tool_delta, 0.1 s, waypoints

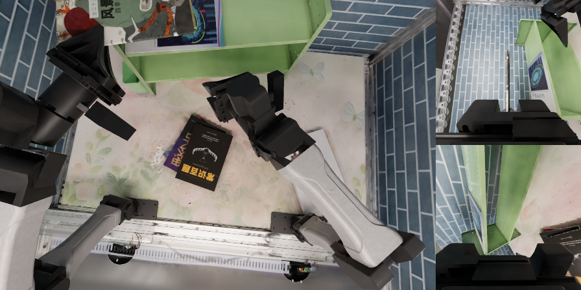R -24 491 211, -35 59 73, 22 81 -55, 41. L -203 312 242, 57 6 82, -1 100 -6, 6. Camera 756, 0 99 15, 100 0 0

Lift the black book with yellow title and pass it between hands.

R514598484491462473502 L532488558504497501494
